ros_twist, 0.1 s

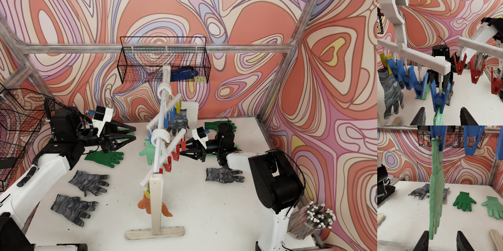R 361 -21 201, -12 99 -1, 99 12 1, 31. L 326 141 342, 17 -98 -4, -98 -17 2, 37. Camera -62 -29 807, 68 -3 -74, -1 -100 3

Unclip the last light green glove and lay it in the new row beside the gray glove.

right_twist: {linear: {x: -0.003, y: -0.005, z: 0.001}, angular: {x: 0.00, y: -0.04, z: -0.02}}
right_gripper: {position: 0.030}
left_twist: {linear: {x: 0.000, y: 0.000, z: 0.000}, angular: {x: 0.00, y: 0.00, z: 0.00}}
left_gripper: {position: 0.038}
